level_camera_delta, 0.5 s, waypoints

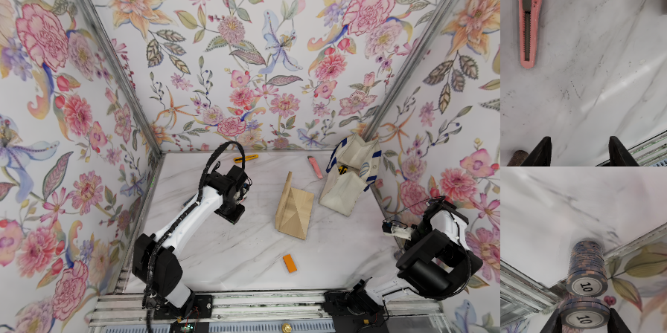R 617 811 259, 15 98 -13, 60 1 80, 39. L -65 730 355, 7 99 9, 83 -1 -56, 49. Camera 899, 1 77 63, 100 -1 0

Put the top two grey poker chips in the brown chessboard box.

R501490501501500498489 L500500500500500500499
